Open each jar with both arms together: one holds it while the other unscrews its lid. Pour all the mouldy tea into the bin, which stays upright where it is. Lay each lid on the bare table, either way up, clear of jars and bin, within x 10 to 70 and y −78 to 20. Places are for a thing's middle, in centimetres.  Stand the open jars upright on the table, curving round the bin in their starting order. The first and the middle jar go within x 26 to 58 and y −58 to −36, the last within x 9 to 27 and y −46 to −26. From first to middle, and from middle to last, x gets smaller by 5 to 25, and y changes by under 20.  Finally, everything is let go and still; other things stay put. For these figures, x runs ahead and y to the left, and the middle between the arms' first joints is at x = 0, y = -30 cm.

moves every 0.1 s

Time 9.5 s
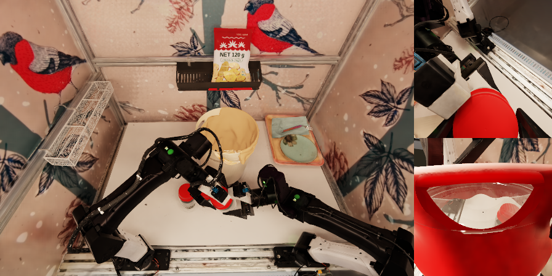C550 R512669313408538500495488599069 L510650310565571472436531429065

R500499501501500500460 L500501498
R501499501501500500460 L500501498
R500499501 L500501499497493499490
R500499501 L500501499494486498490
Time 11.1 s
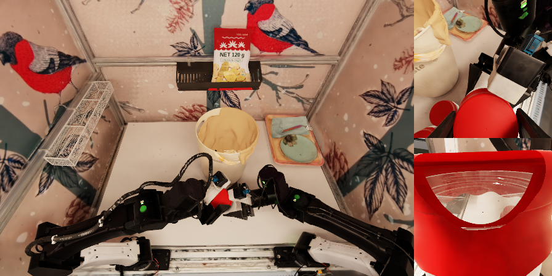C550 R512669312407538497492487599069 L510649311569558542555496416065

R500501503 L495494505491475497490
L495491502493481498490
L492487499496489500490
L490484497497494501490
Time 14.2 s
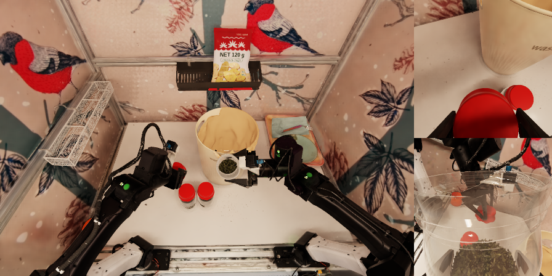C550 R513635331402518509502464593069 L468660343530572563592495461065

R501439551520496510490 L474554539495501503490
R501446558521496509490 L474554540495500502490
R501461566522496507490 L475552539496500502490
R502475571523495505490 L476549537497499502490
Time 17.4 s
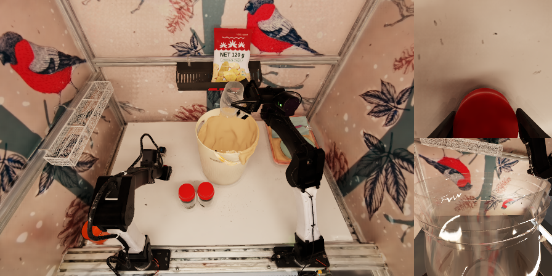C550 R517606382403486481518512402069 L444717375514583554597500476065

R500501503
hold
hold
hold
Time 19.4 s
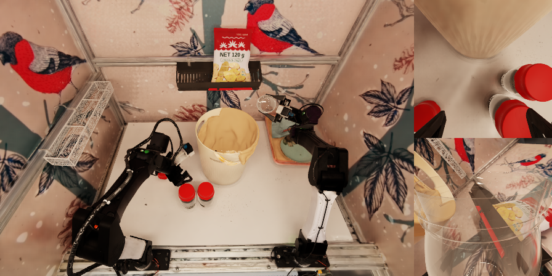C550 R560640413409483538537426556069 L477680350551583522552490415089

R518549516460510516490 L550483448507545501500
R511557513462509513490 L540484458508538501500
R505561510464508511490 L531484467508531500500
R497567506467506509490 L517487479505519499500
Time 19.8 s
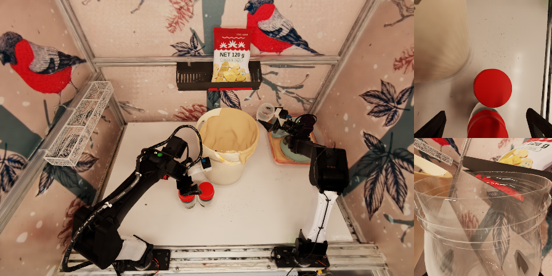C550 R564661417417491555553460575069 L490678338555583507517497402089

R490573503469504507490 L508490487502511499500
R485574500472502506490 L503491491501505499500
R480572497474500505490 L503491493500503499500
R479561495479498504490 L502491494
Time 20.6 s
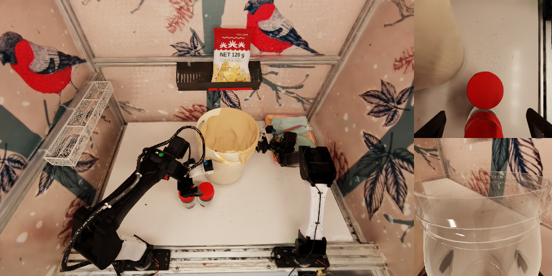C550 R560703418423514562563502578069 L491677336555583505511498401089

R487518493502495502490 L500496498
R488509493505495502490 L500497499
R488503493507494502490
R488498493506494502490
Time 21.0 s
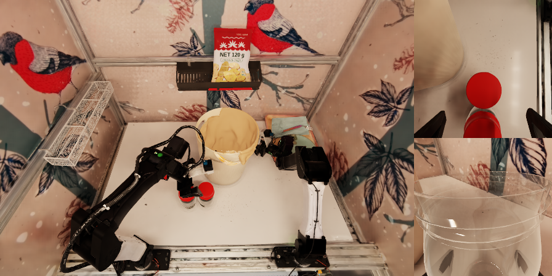C550 R560710418424514563564503577069 L491675335556583505511499401089

R488498493504494502490
R489498493502494502490
R489498493502494502490
R489498492502494502490
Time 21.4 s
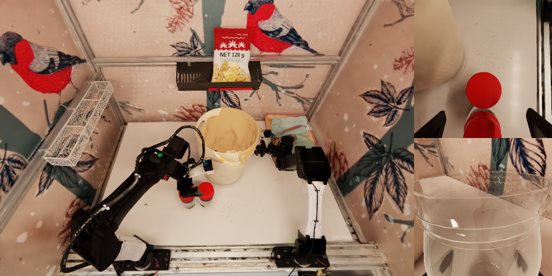C550 R560710418424513563564502577069 L491675335556583505511499401089

R489498492502494502490
R489498493501494501490
R491498493501495501490
R494498495501496501490
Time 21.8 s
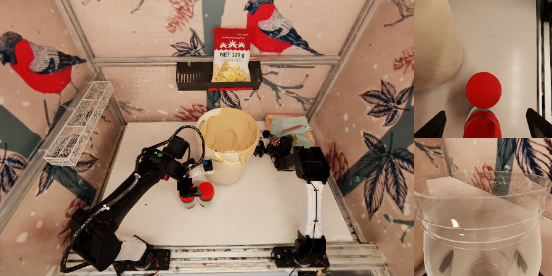C550 R557710417421512561561502579069 L491675335556583505511499401089

R498498497
R501498499
R502498501
R502498501
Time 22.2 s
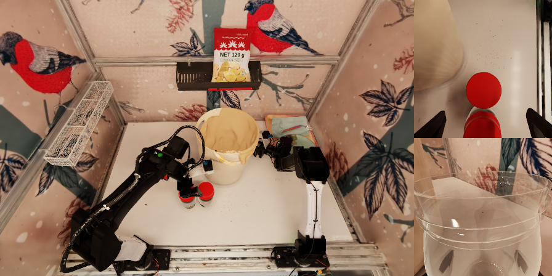C550 R556710416420512558559503581069 L491675335556583505511499401089

R502498502
R502498502
R502498502
R501498502
R501499501
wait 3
R500499501500501499526 L504507501
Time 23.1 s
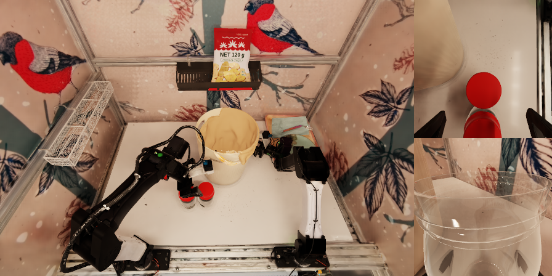C550 R556710416420511558559502581070 L491675335556583505511499401089

R500499501500501499526 L507512502
R501499501500501500522 L512522503
L514529505
L514531507
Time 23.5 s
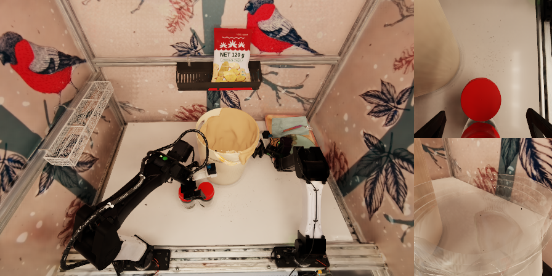C550 R556710416420511559559502581093 L494680335556582504509498400089

L512530508
L509524509
L507522508
L505518508
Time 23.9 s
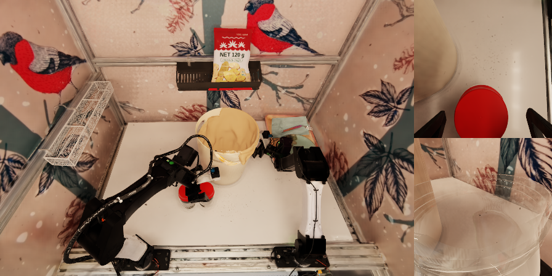C550 R556710416420511559560502580093 L498687335556582503509498400089

L503517507
L501512506
L500509504
L499507503
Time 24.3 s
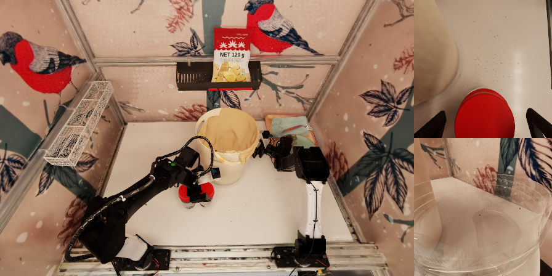C550 R556710416420511559560502580093 L499690336557582505509499400089

L499507502
L498507502
L498507502
L498507501
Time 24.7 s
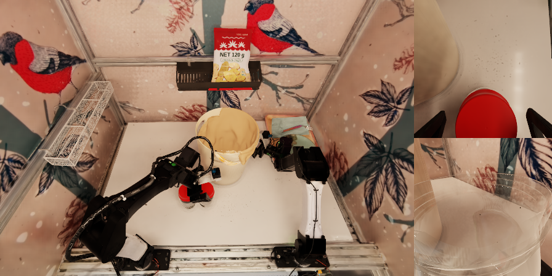C550 R556710416420511559560502580093 L499691337556582505510499401089

L498505501
L499502500
hold
hold
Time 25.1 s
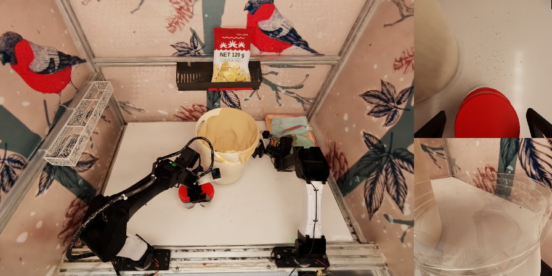C550 R556710416420511559560502580093 L499692337555583505511499401089

hold
R510492493498502496500 L500499500500501499460
R520485485497504492500 L500499500500501499460
R532471471495505487500 L500499500500501499460
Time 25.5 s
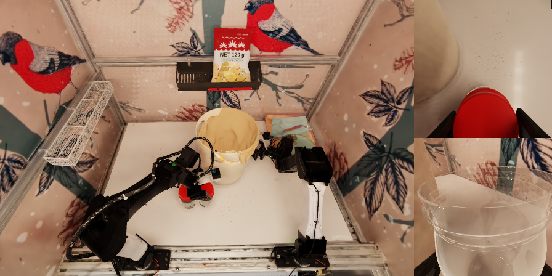C550 R557710413421515559560505580093 L499692337555583505511499401065

R544457464496507482500 L500499500500501500460
R533457449497502483500 L501499500500501500460
R516465437496495485500 L501499500500501500460
R495480427495488488500 L505488492500508499490
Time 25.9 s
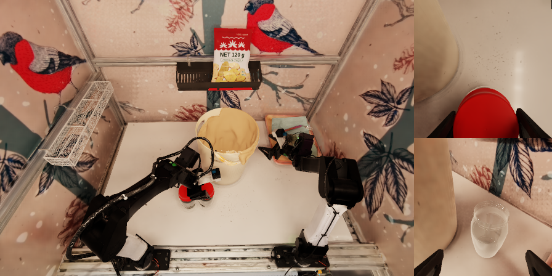C550 R569690398428527564565493576093 L499692337555583505510499401065

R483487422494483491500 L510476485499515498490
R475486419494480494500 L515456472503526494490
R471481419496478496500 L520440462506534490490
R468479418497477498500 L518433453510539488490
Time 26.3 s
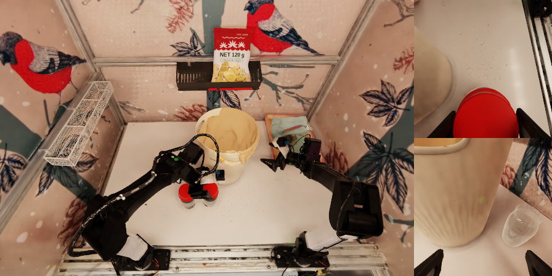C550 R564681376422534552552488585093 L504681331558581495487503401065

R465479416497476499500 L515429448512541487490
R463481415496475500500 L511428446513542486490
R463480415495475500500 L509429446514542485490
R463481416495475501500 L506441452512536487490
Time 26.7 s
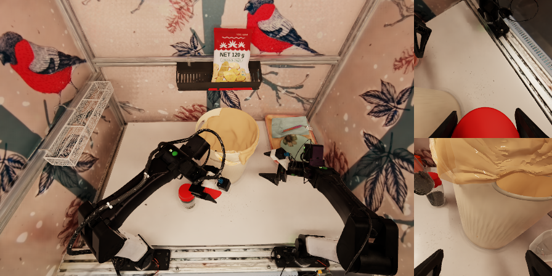C550 R555673356415536538535485592093 L509662321563576483454519413063

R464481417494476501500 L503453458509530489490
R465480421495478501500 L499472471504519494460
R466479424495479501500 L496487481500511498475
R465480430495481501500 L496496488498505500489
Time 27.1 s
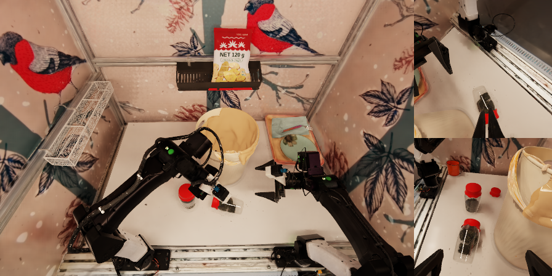C550 R542664329408537515509482598093 L510651312565572475438532429000

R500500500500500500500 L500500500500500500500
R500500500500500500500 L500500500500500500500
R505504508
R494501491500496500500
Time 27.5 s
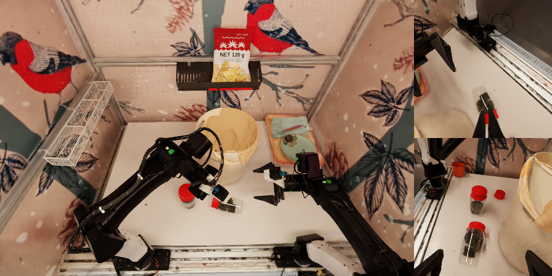C550 R541664328408537515509482598093 L510651312565572475437532429000

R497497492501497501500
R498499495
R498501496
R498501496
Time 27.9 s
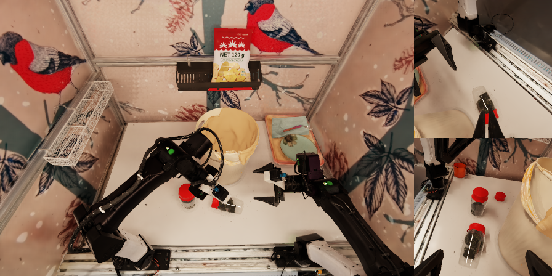C550 R541663327408536514508480598093 L510651312565572475437532429000

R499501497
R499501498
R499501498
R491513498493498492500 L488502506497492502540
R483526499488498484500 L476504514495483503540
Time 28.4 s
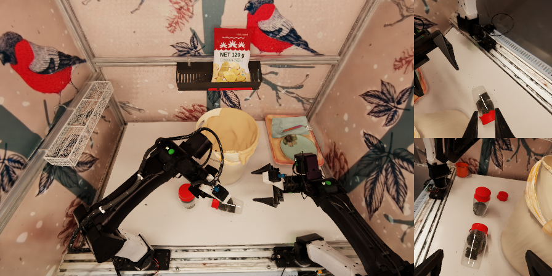C550 R538665326409539510504483599093 L509652313565572475439530427027

R477540502485504469500 L456507524490469505540
R479544508486511457500 L442506532489458505540
R484543512491518448500 L436505535487453505540
R491544517494524443500 L435507536486451505528
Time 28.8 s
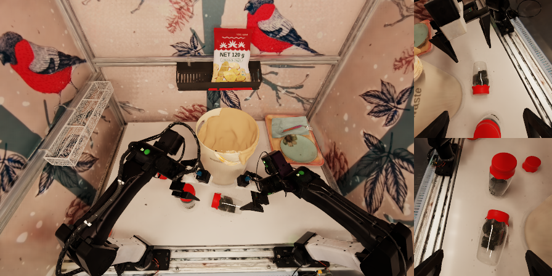C550 R527679322432573499497499600093 L492654324568573496474519405086

R498545519497527441500 L435510536483451504512
R503545519499529439500 L435513535482450503505
R509535518502526448500 L445511527484458502500
R512526515503522456500 L456508519488466501500
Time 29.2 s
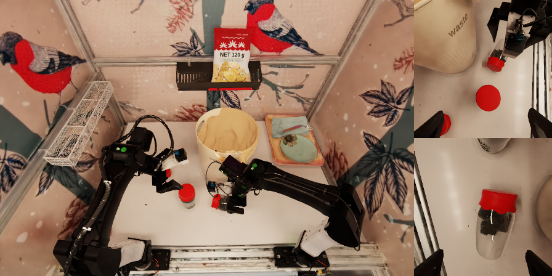C550 R521693324481598502513500599093 L472658336563576517523503403094

R518511512505516472500 L475504508493480501500
R517501510505511484500 L488502501496489501500
R514496507504507492500 L495500498498495501500
R509494506503504495500 L496500498499497501500
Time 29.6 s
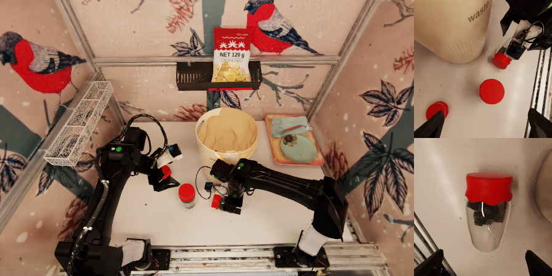C550 R524696326499600505522496597093 L468658338561577520533498406094

R505494505503503497500 L497500498
R503494506503502498500 L497500498
R502495505502502499500 L497499498
R501497503 L497500498
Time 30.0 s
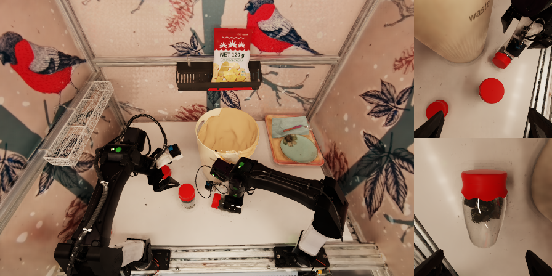C550 R525695327500600507524493597093 L468658338560577521535498406094

R501499502 L498500499
hold
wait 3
R498508501
R497516502499499500500
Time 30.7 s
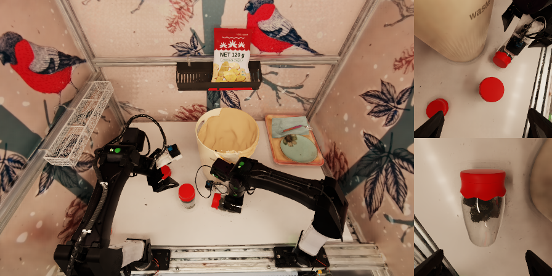C550 R525695327501600507524493597093 L467658337560577521535498406094

R496528503
R497537503
R499540503
R498537504
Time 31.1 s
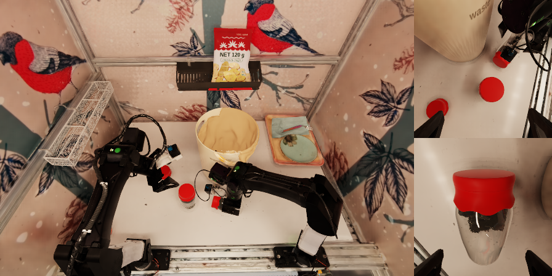C550 R525703327503600506524494597093 L467658337560577521535498406094

R497534505
R497533505
R498529504
R499525503
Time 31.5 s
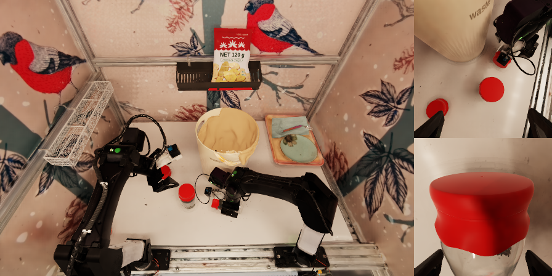C550 R524713328502600506525493597093 L467658337560577521535498406094

R499516503
R500511502
R501508501499498500460
R503507499499498500460
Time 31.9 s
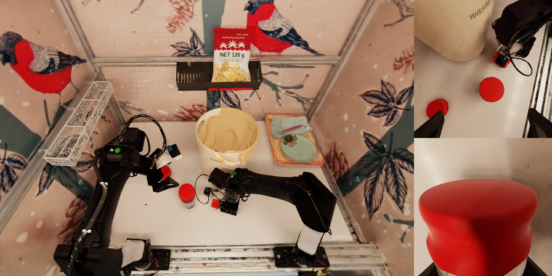C550 R523714329501600507525493597075 L467658337560577521535498406094

R504507498499498499460
R504507498499498499460
R504507498499498499460
R504507497498499499460
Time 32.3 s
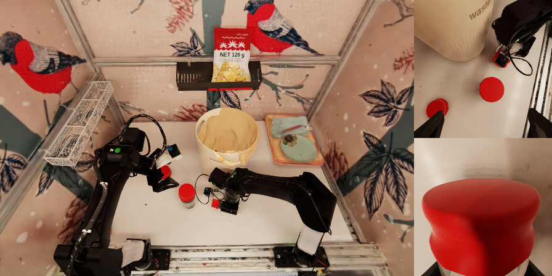C550 R523714329500600507524493597071 L467658337560577521535498406094

R505507497
R505507497
R505507497
R505507497
R505507497
R505507497
R505507497
R505507497
R505507497
R505507497
R505507497
R505507497
R505507497
R502493492500498508490 L509495493502507500500
R498479487502497517490 L518489486505514500500
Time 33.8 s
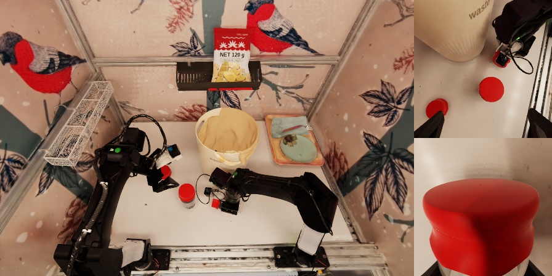C550 R523714329499600507524493597071 L467658337560577521535498406094

R491457480504493533490 L532479474509524499500
R480436478506489546490 L543469465512531496500
R467418480509486557490 L548463459514534493500
R460410482511483562490 L548461456513534491500
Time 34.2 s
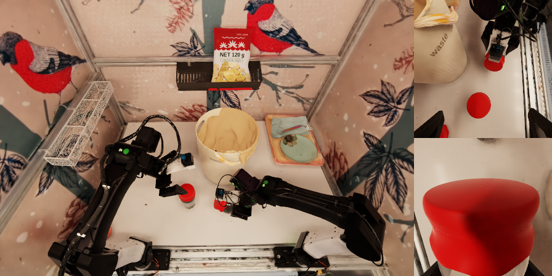C550 R525702322467594510520497598071 L479652329565575509507505400094

R458411479512479562490 L547461455513533489500
R460412476512476561490 L547461455512533488500
R465419479512476553490 L539467463510527490500
R469424482513477546490 L532472471508522491500
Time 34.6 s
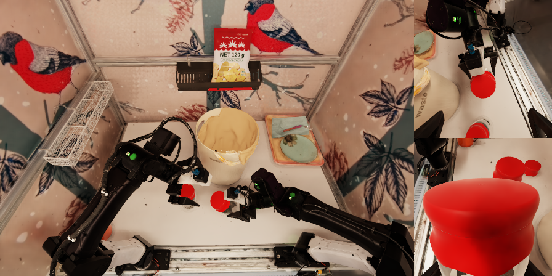C550 R517682316420559507505496600071 L496641313573568491471519406094

R476440488511483532490 L518483485505513494500
R484455491509488522490 L510489493503507496500
R490465494507492515490 L504493498503503497500
R493472495506494512490 L503493498502502497500
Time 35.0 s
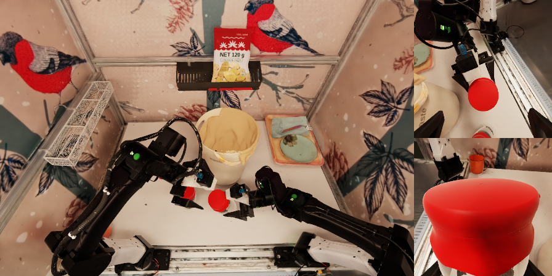C550 R513675314411546501497492600071 L499639311573567487465521409094

R495475496506496510490 L502493499502502497500
R495477497506496509490 L502493499502502497500
R496480498505497508490 L502493499502502497500
R497486498503498505490 L502495499502501498500
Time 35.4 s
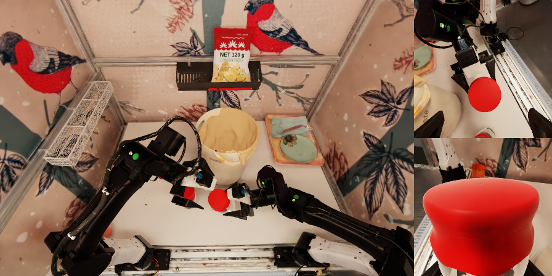C550 R512671313408540500495488599071 L499638311574566487464523409094

R498492499502499503490 L502498499
R499496500 L501498500
hold
hold
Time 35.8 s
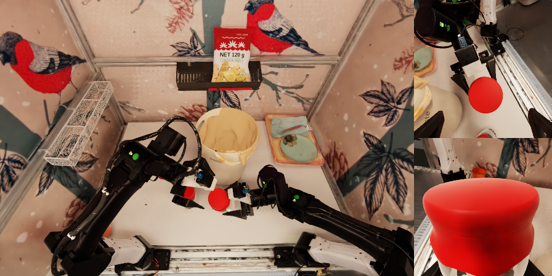C550 R512669313407538500494487599071 L499638311575565487464524410094

L503505500502504501500
L507511500503508501500
L513520500505514503500
L518529501506519504500
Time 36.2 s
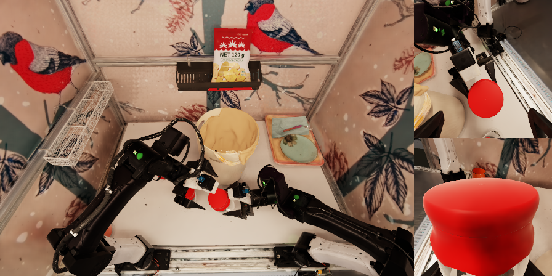C550 R512669313407538500494487599071 L502639310573566484456527414094

L519534501506519505500
L516534501506518505500
L512530501506514504500
L509527502505511503500
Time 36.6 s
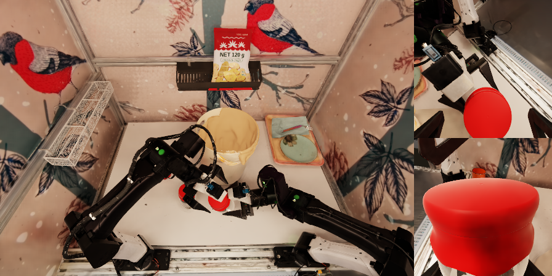C550 R512669313407538500494487599071 L507647310568569474441530425094

L506524502504507503500
L505521503503505504500
L502516503502502504500
L500514503501501504500
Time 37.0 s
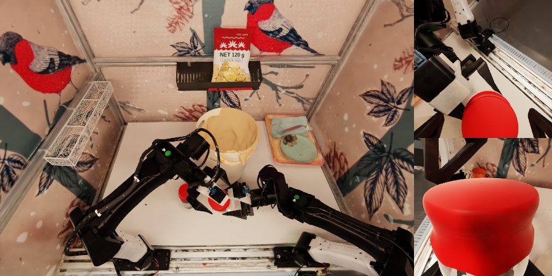C550 R512669313407538500494487599071 L509650310567569473437533429094

L498513503500500504500
L498512502499500504500
L498512502499500504500
L498512502499499505500
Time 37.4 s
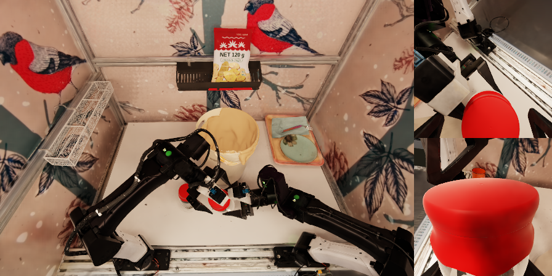C550 R512669313407538500494487599071 L509651310566570473437533430094

L498510502499499504500
L498507501499499503500
L498503500
hold
